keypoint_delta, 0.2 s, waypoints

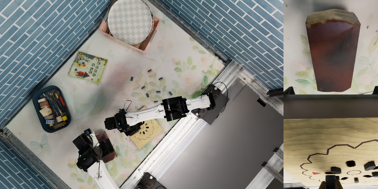R -34 1235 -80, 27 90 -34, 79 0 61, 12. L -211 1146 -170, 1 100 -1, 89 0 46, 94. Camera 1283, 0 100 9, 100 0 0

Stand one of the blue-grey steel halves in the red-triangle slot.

R501502500503500503496500497 L499499500501501500500501501
